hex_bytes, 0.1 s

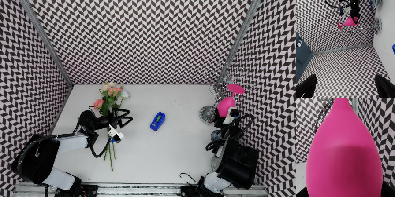R 396 685 480, 19 -5 98, 98 2 -19, 78. L -108 633 423, 97 -9 23, 4 97 24, 93. Camera 869, -1 77 64, 100 2 0

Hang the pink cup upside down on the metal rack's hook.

8067F07AE8167FD7FE3A5800800800800800800000
